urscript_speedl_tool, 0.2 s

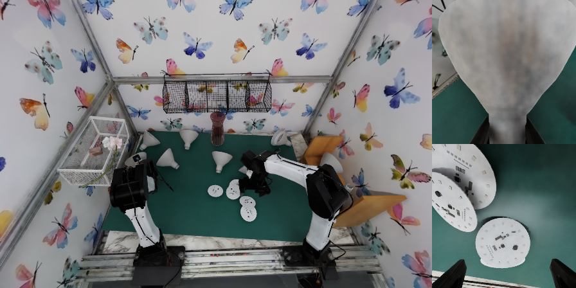R 174 815 400, -11 99 -13, 99 11 2, 91. L -394 843 551, -53 53 66, 78 1 62, 33. Camera 885, 0 75 66, 100 -1 0

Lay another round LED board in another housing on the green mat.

speedl(in_tool([-0.001, -0.003, 0.000, -0.01, -0.01, -0.02]), a=5) # right
rq_move(0) # right
speedl(in_tool([0.000, -0.001, -0.001, 0.00, 0.00, 0.00]), a=5) # left
rq_move(255) # left
